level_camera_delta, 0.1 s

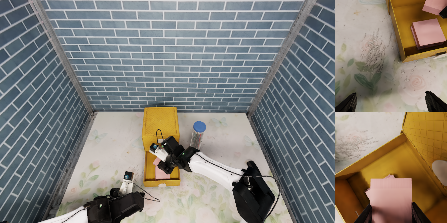R -26 776 371, -45 85 29, 51 -2 86, 49. L -162 772 229, 10 77 63, 99 0 -16, 93. Camera 888, 0 73 68, 100 0 0

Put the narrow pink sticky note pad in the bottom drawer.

R491533510499495500489 L500500500500500500501
